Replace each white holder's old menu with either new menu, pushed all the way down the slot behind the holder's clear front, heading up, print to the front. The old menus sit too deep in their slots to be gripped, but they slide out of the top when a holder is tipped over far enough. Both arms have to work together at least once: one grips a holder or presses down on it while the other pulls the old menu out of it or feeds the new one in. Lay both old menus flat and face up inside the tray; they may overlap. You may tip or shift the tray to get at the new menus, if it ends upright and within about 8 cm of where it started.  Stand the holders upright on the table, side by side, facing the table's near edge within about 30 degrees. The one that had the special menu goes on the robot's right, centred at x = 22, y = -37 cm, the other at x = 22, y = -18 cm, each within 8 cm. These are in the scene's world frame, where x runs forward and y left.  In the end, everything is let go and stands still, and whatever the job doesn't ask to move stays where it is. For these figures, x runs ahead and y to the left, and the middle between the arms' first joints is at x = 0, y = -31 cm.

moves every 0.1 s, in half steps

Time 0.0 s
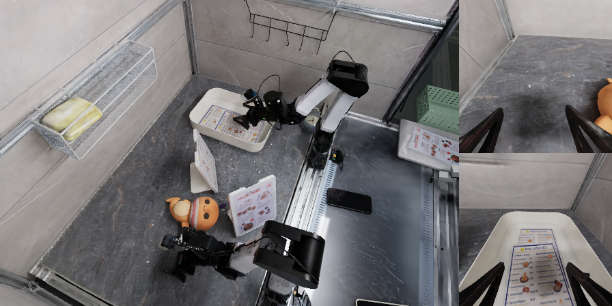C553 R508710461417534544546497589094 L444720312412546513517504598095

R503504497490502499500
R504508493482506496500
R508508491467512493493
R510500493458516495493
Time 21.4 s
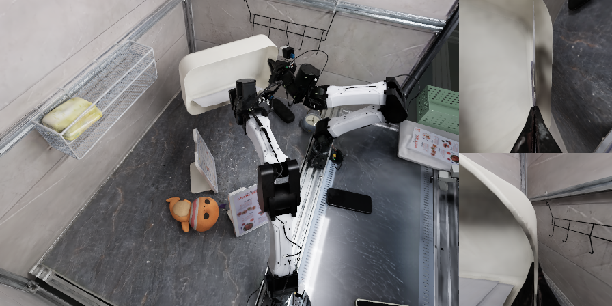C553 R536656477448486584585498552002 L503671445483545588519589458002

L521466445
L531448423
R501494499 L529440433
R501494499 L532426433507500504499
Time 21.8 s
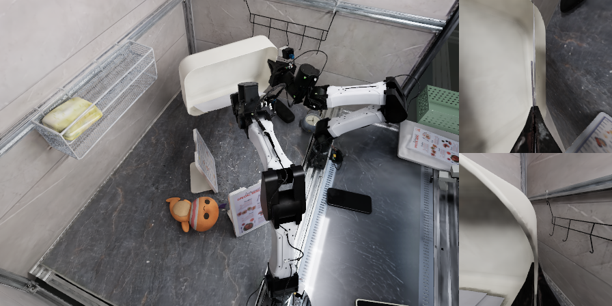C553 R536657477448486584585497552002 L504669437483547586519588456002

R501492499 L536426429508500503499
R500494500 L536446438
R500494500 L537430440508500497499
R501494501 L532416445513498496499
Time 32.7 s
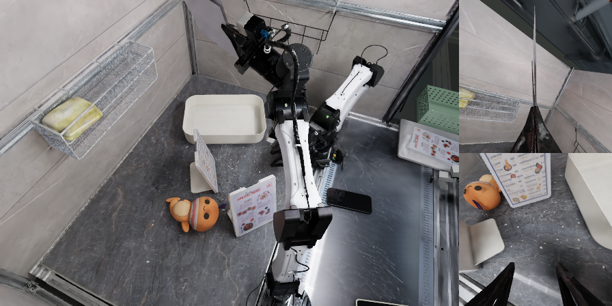C553 R538712398425565493506517598063 L491577395423463553564454561002

R500442421483478557500
R505436418480478557500
R496436445479490544500
R500428446475492543500
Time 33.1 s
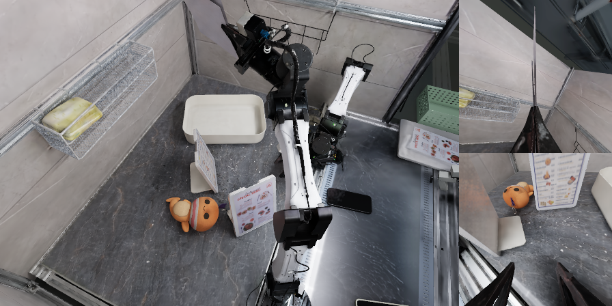C553 R542711387418552477484517597063 L491577395423463553564454561002

R504422442472490543500
R508432446475490537500
R511414441472488537500
R514394429469484540500
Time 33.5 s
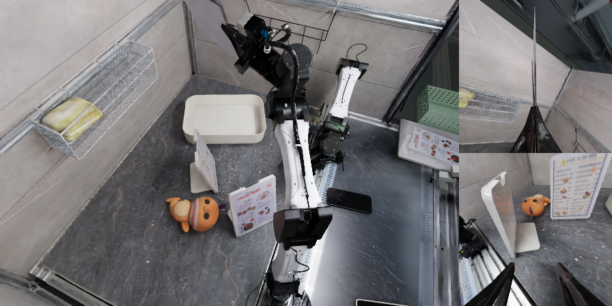C553 R545706379415539466471519594063 L491577395423463553564454561002

R504394428470486535500
R487402436472492528500
R479420462475502520500
R481424473473504516500
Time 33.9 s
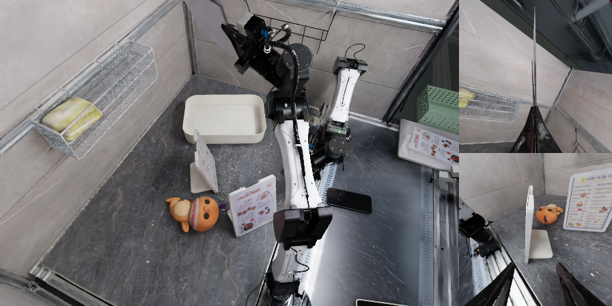C553 R546700370415529456459517590063 L491577395423463553564454561002

R487430485472504511500
R489436489473504510500
R490442490473506507500
R491444492475506506500
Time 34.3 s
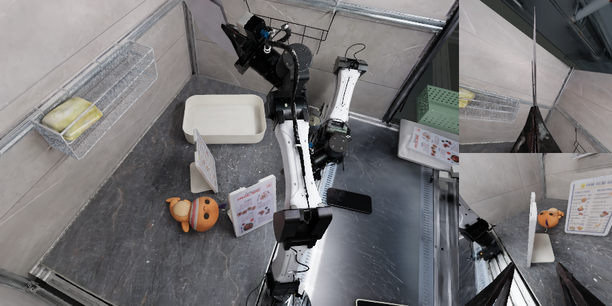C553 R546697368414525454458519589063 L491577395423463553564454561002

R493452493477504506500
R494466497483504503500
R494486503490504501500
R497498503
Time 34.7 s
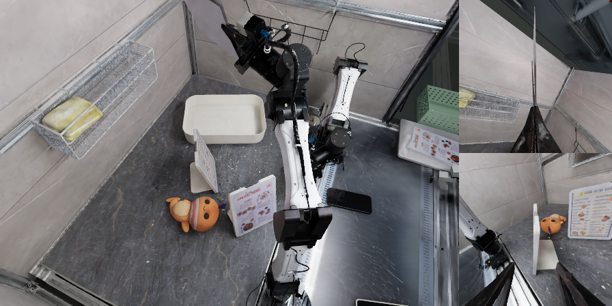C553 R545692367413519454459526587063 L491577395423463553564454561002

hold
R499504501
R500506500
R500506500
R500506500
R500504500
R500504500
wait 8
R484508490
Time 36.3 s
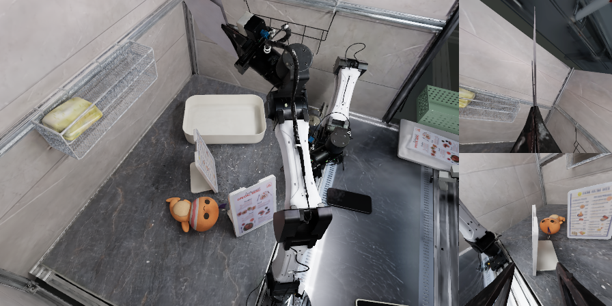C553 R544692368413519455460526588063 L491577395423463553564454561002

R467514479503500500500
R449514466501500501493
R449506455499496504493
R453490454492494506500
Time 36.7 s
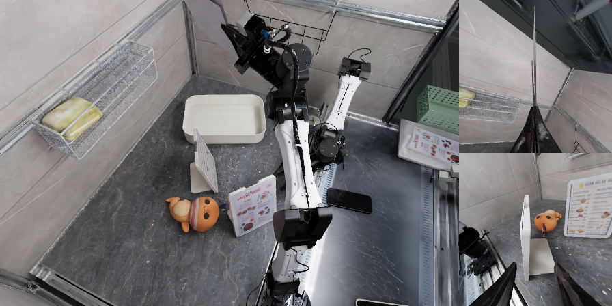C553 R537699366412525460464520591057 L491577395423463553564454561002

R469472461486492509500
R473470465486492509483
R476476470490492507483
R476484473493494507491
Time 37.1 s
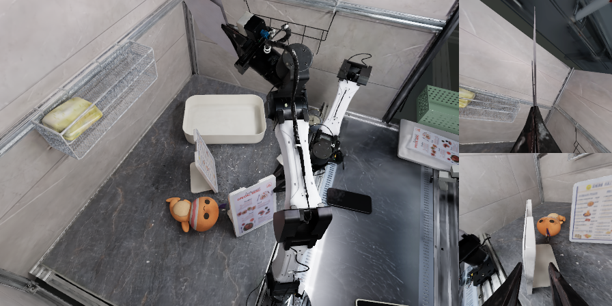C553 R531698362412522458463523590041 L491577395423463553564454561002

R482486476494494506500
R487486479494494506500
R489484480494496506490
R487484482496496504490
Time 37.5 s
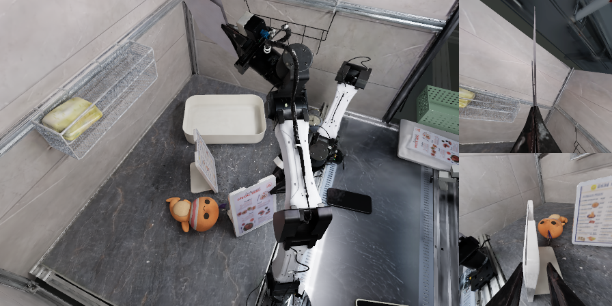C553 R529699360412521457462523590034 L491577395423463553564454561002

R484488482496496504495
R484488485496496504500
R491490486497496503470
R497488489497496503470
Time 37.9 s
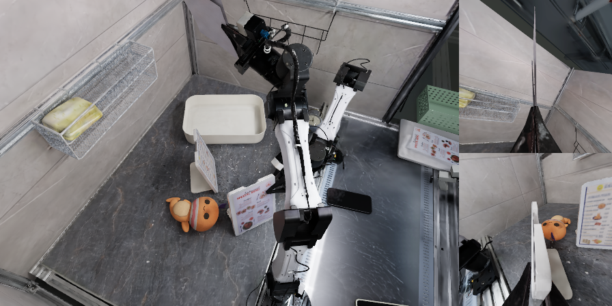C553 R527698358413520455461525588014 L491577395423463553564454561002

R497492494500498503487
R499496496500498503488
R500496494500498503488
R500496494
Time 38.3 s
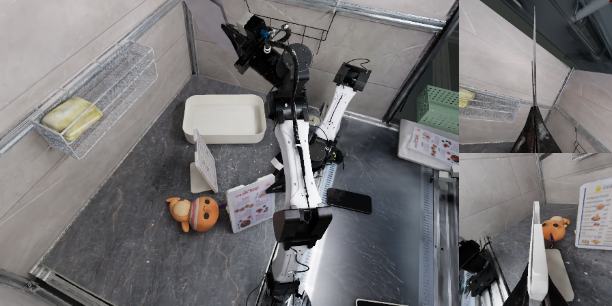C553 R526698358412520456461524589014 L491577395423463553564454561002

R501496496
R501496496
R501496496
R500496497
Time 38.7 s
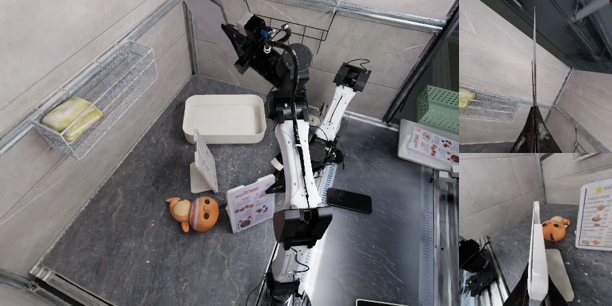C553 R526698358412520456461524589014 L491577395423463553564454561002

R500496497
R501496499
R501496499
R500496500
R500496500
R500496500
R500496500
R500496500
R500496500
hold
R500496500
hold
hold
R500496500
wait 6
R499484501
R500472503
R517464525
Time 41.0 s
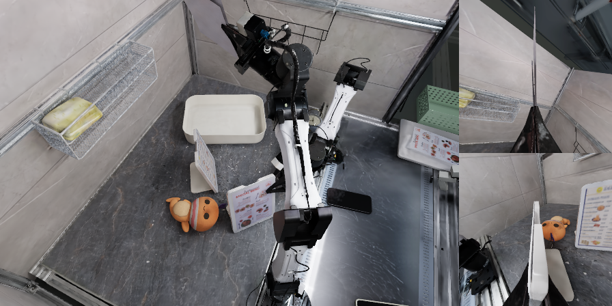C553 R527697359413521456460523589014 L491577395423463553564454561002

R531456545
R530460547
R530472530489496497490
R528486506486488492490
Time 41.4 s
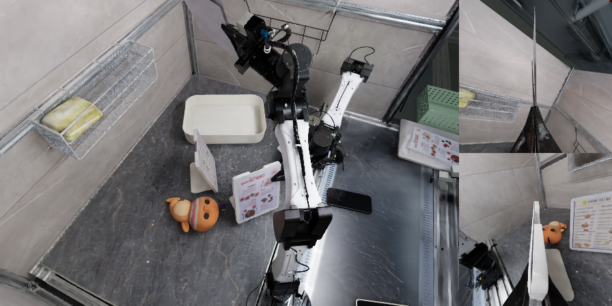C553 R531689364413517454459526587014 L491577395423463553564454561002

R530486484477478486490
R531474469467472485490
R528460463459468482490
R525450463455466480490
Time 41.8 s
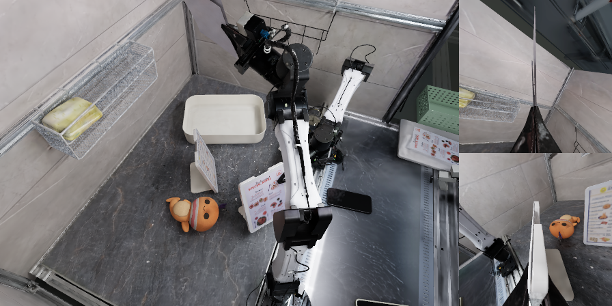C553 R536688361421519441451540578014 L491577395423463553564454561002

R518436473452466480490
R517422477449466480490
R507412499446470478490
R497402517445472476490
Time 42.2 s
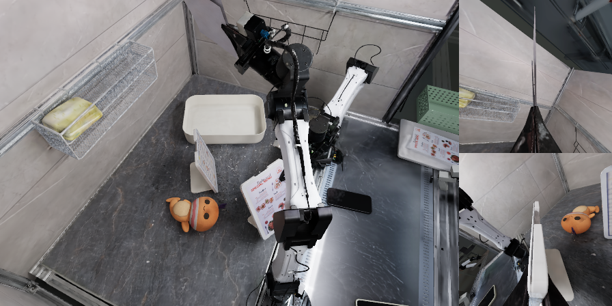C553 R536683362431517430450560563014 L491577395423463553564454561002

R486412540450482479490
R480426551460490483490
R479444555469494483490
R490456533477492489490
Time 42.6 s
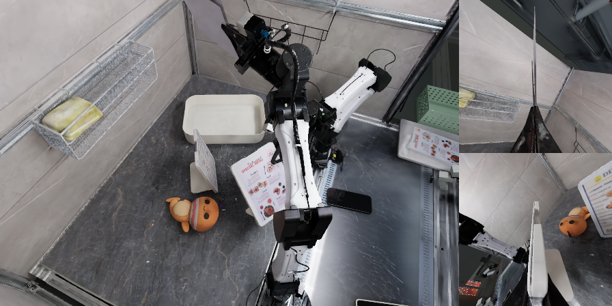C553 R530678374430513430460574554014 L491577395423463553564454561002

R487462535482496490490
R483464543483502492490
R475464560483508492490
R479460547486508497490
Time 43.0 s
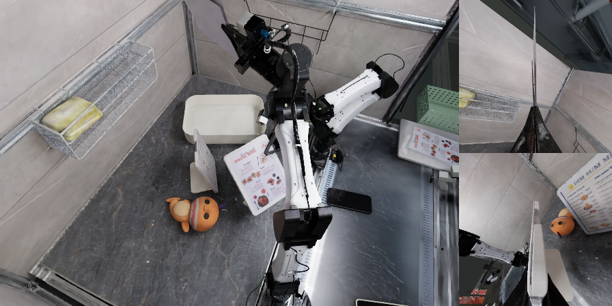C553 R526679383427516434470579553014 L491577395423463553564454561002

R482462547486508497490
R483468551484508496490
R479472564484514493490
R482470550489512497490
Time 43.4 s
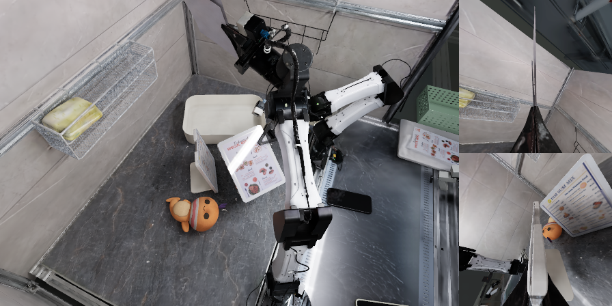C553 R522680394421519442481583553014 L491577395423463553564454561002

R486474545487510496490
R485476552486512494490
R482480567486516492490
R485478547489512494490
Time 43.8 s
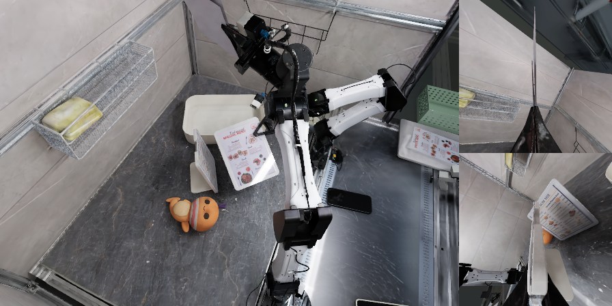C553 R519681406416522451492585552014 L491577395423463553564454561002

R487482544487510493490
R487488550484512490490
R485494564483516486490
R485498572482520485490
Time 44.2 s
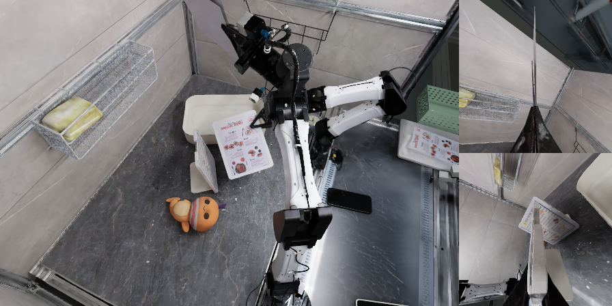C553 R517683416412526460504588548014 L491577395423463553564454561002

R488498569479518485490
R490498558477514486490
R492500557474514486490
R492502559470516485490
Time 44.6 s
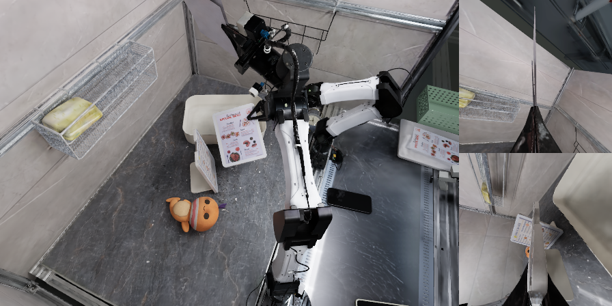C553 R515687429410532471519590539014 L491577395423463553564454561002

R495498548473512487490
R495502551469514486490
R495506554465514485490
R496502538469508489490
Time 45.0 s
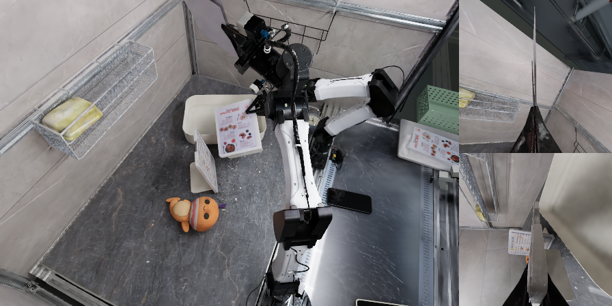C553 R515690441409537479532591525014 L491577395423463553564454561002

R493508541465510487490
R493510541459510487490
R493512533446506489490
R496512524442504493490
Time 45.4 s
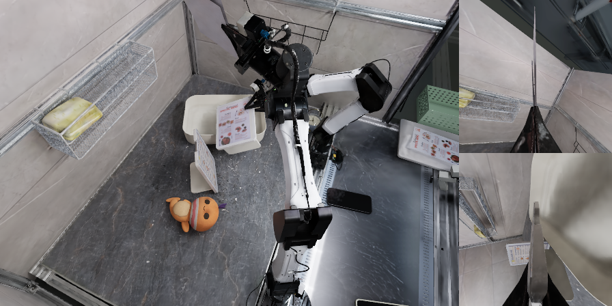C553 R514694449411541483540591510014 L491577395423463553564454561002

R497508503436496499490
R494502492435490506490
R493502490435488509490
R494504489438488509490
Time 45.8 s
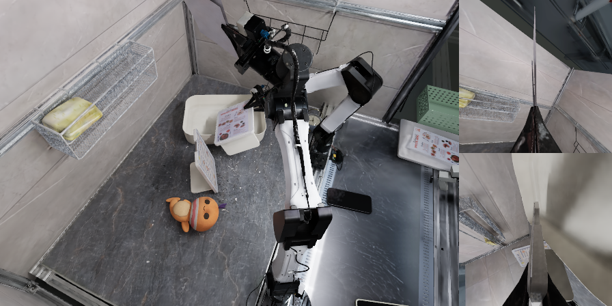C553 R514699454411538476543589482014 L491577395423463553564454561002

R497500483449488509490
R501502479453488507490
R506504477458486506490
R507510479456486504490
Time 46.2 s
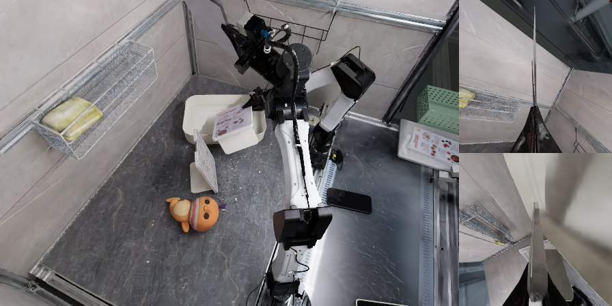C553 R513701456410532471540586468014 L491577395423463553564454561002

R508512480458488503490
R508512477459488502490
R508510477459488502490
R508510480460488503490
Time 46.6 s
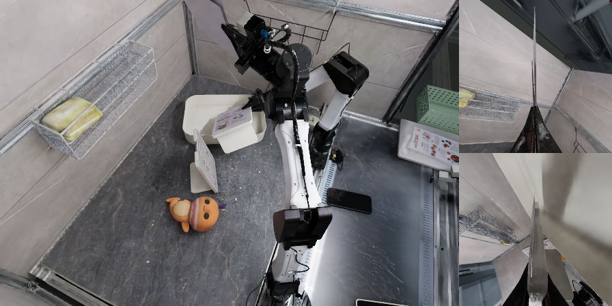C553 R512703457409528468540582460014 L491577395423463553564454561002

R511506477467488502490
R511502474473486502490
R510496473479486502490
R510500473480486500490
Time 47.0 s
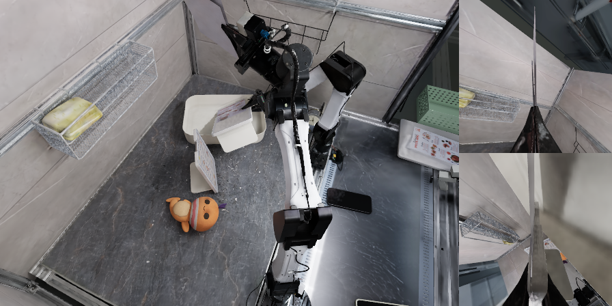C553 R512703457409525466539580455014 L491577395423463553564454561002

R511502474480488500490
R511502474480488500490
R511502477483490500490
R510502482487492499490
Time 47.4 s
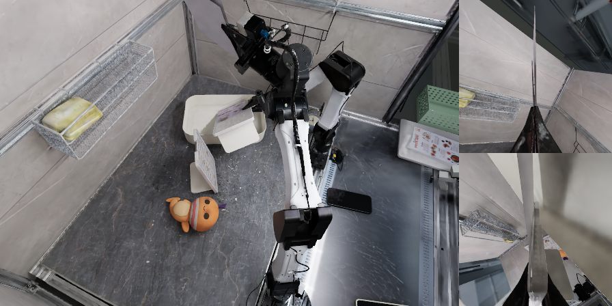C553 R513703455410522463539579453014 L491577395423463553564454561002

R508504486489494497490
R504506490492496497490
R504508493494498497490
R503508497
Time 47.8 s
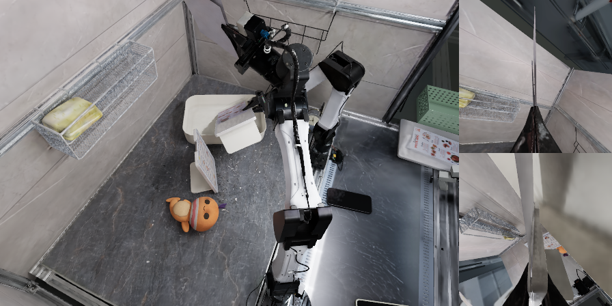C553 R513702454411521460540578452014 L491577395423463553564454561002

R503508497
R501508499
R501508499
R501508499
R501508499
R501508499
R501508499
R501506499
R501506499
R501506499
R503506500
R503506500
R501506499
R500504500
hold
R500500492
R501494482
R503488469500502497490
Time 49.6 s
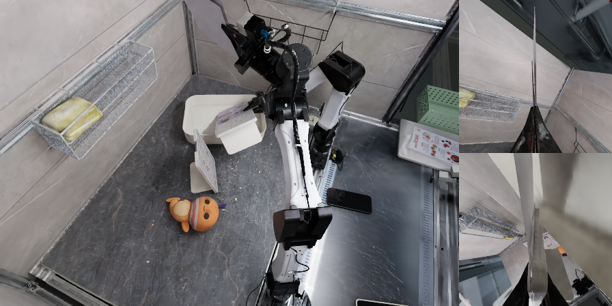C553 R514703453411521460540578452014 L491577395423463553564454561002

R501478459
R498472453500502497490
R496468456503504500490
R496468459506504500490
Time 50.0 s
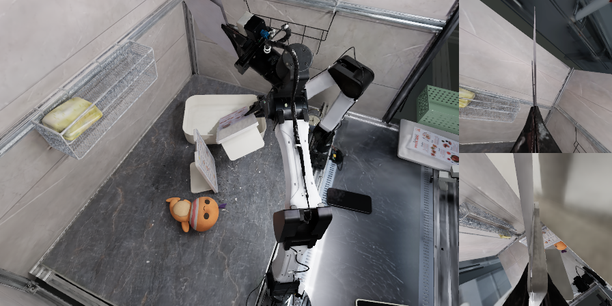C553 R515701444412523458543576451014 L491577395423463553564454561002

R496464462508504503490
R493460465510506504490
R491460466511506508490
R490462476513502510490
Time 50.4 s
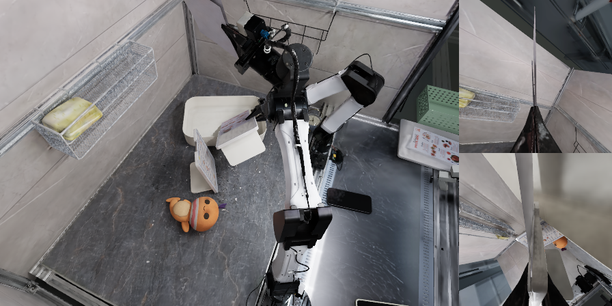C553 R515699437412526459545574450014 L491577395423463553564454561002

R491462480513502513490
R490460484514502514490
R490460482516502515490
R490458482516500515490
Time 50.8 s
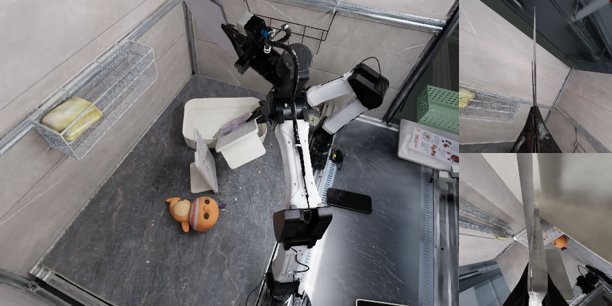C553 R516698434412528460546573450014 L491577395423463553564454561002

R489460489514498517490
R489458492516498518490
R489458489516498518490
R489456486516498518490
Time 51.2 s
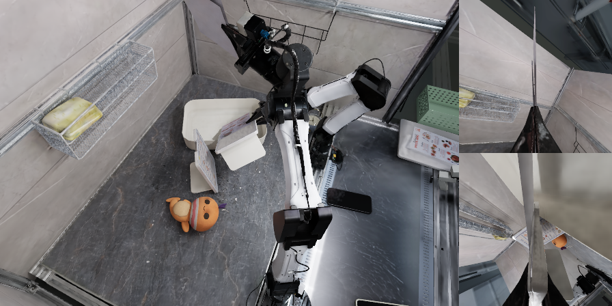C553 R516698432413529461547573450014 L491577395423463553564454561002

R490456487517498520490
R490456493516498521490
R489458497516498521490
R489458500516498521490
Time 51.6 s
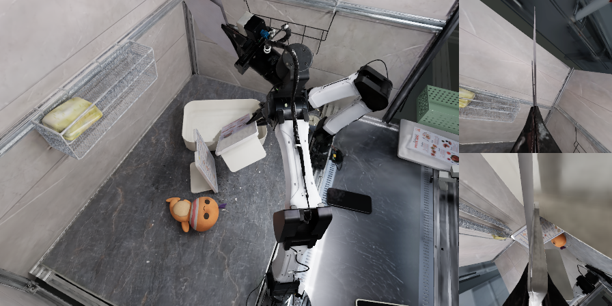C553 R516698430413529461547573450014 L491577395423463553564454561002

R489458500516498521490
R489458500516498521490
R489458500516498521490
R487458501514498520490
R487462504514498520490
